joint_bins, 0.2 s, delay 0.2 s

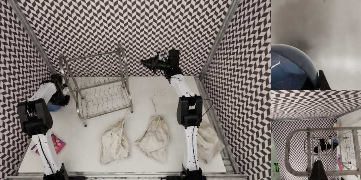R joints 5 136 123 12 -69 90, 587 -98 295, 29 96 -2, -4 -1 -100, 0. L joints 11 125 102 -57 -10 17, 444 425 55, 11 20 -97, -6 -98 -21, 6. Camera -112 -52 889, 63 0 -78, -1 -100 -1

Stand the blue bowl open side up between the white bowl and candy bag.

128 128 128 128 128 128 0 128 127 127 129 128 128 1
